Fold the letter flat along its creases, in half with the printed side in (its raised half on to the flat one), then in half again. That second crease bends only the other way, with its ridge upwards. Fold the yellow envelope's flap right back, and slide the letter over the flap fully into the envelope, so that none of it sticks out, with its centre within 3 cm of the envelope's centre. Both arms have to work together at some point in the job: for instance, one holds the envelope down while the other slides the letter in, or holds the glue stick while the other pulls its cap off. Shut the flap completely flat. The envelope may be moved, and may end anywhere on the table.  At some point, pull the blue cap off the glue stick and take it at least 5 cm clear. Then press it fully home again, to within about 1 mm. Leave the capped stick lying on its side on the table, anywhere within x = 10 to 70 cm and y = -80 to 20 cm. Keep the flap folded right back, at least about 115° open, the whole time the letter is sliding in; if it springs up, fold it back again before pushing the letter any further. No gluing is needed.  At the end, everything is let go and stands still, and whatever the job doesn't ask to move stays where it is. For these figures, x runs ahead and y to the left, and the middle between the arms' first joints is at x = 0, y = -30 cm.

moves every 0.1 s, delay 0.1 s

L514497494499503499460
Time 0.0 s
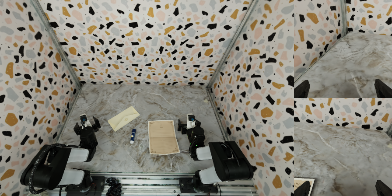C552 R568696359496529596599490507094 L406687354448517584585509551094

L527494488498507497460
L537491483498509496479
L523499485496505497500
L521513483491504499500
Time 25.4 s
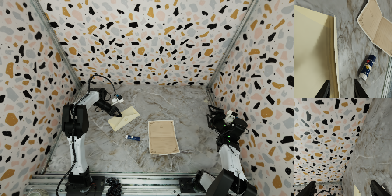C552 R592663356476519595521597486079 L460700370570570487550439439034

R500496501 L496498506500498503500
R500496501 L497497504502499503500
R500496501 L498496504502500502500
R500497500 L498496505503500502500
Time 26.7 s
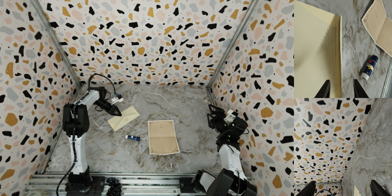C552 R593663356476518595522597487079 L459700371568573487553440441034

L501497501
L500497500
L500497500
L500497500
L500497500
L500497500
L500498500
hold
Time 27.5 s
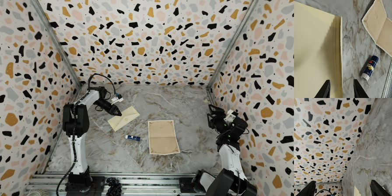C552 R593663356476518595522597487079 L459700372568573488553440440034

hold
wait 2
L510510497
L519521494
L525529492
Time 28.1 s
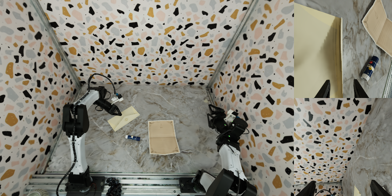C552 R593662356476518596522597487079 L459701372568573489554441440034

L530532492
L525525496
L517518500
L509512501500499499466
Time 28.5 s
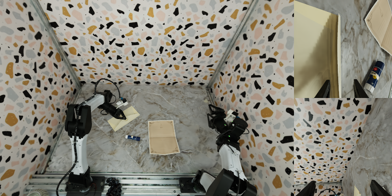C552 R593662356476518596522597487079 L467708369567573487553441439034

L505509500499499499466
L503508497498499499488
L503508496
L503509496
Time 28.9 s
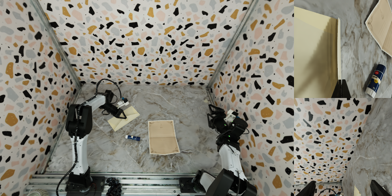C552 R593662356476518596522597487079 L468708370567573489553442439001

L503509496
L502509496
L501508497
L500505498503506504499
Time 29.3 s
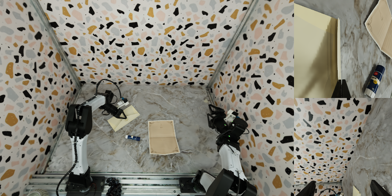C552 R593662356476518596522597487079 L468708370568572489554440440001

L501502499509511508499
L501499501514515512499
L501497503519518515499
L498497505523520516499
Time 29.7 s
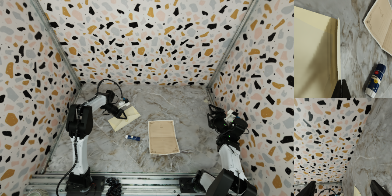C552 R593662356476518596522597487079 L470708369565575488552445434001

L496497508525520515499
L494497508525519514499
L495498507525519513499
L495498507526519512499
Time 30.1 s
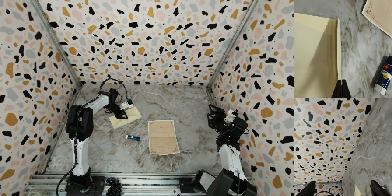C552 R593662356476518596522597487079 L471707367554584493544464418001

L495499509527519511499
L495499510527519510499
L495500512528519509499
L495500514529519508499
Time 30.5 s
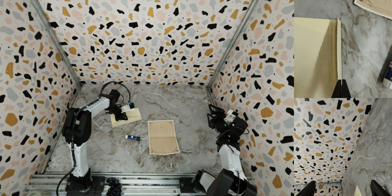C552 R593662356476518596522597487079 L471707364547588501531484406001

L495500515530519507499
L495501516531519506499
L495501517531519505499
L496502516530518504499
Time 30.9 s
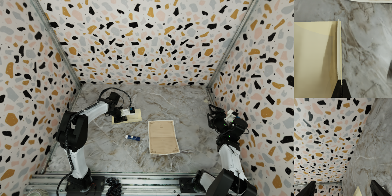C552 R593662356476518596522597487079 L471707362546588513514508401001

L496502514529518504499
L495502513529518503499
L495502511528518502499
L493503509527517501499
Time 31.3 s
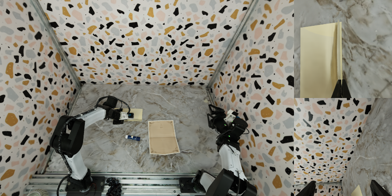C552 R593662356476518596522597487079 L470708363549582528498533406001

L493503507525517500499
L492503506525517499499
L493504505524517498499
L493505504524517496499
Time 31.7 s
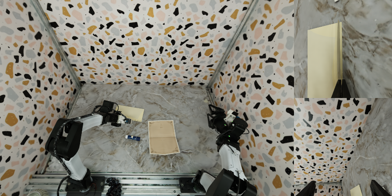C552 R593663356476518596522597487079 L468709363557572539485555418001

L493505504524517496499
L494506504523517495499
L496506504522516494499
L498505504517513495499
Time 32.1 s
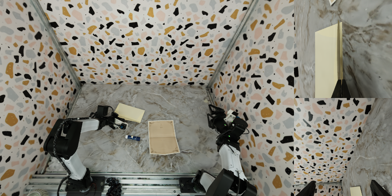C552 R593663356476518596522597487079 L465711362567560544478572435001

L498506503516513494499
L498507502516514494499
L498507501515512494499
L499505500510509496516
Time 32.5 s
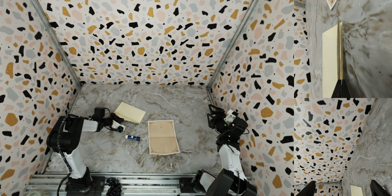C552 R593663356476518596522597487079 L463713363576548544477583449001

L500503500506506498516
L501502500503504499512
L501500502503502499500
L500500502
